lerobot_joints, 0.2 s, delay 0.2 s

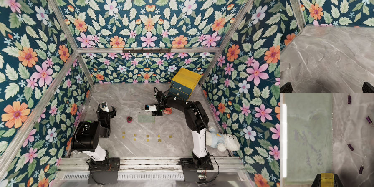R joints 28 122 86 -42 -22 -60, 364 -44 28, 0 42 -91, 100 0 -1, 17. L joints 0 93 17 60 -11 0, 381 340 104, 94 21 -27, 20 -98 -7, 92. Camera -113 62 906, 63 0 -78, 0 -100 -1
{"right_j1.pos": 28.0, "right_j2.pos": 121.9, "right_j3.pos": 86.1, "right_j4.pos": -42.0, "right_j5.pos": -21.6, "right_j6.pos": -59.9, "right_grip.pos": 18, "left_j1.pos": -0.4, "left_j2.pos": 92.5, "left_j3.pos": 16.8, "left_j4.pos": 59.9, "left_j5.pos": -11.4, "left_j6.pos": -0.1, "left_grip.pos": 100}

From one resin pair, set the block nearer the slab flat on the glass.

{"right_j1.pos": 28.0, "right_j2.pos": 121.7, "right_j3.pos": 85.7, "right_j4.pos": -42.2, "right_j5.pos": -21.5, "right_j6.pos": -60.3, "right_grip.pos": 0, "left_j1.pos": -0.4, "left_j2.pos": 92.5, "left_j3.pos": 16.8, "left_j4.pos": 59.9, "left_j5.pos": -11.4, "left_j6.pos": -0.1, "left_grip.pos": 100}
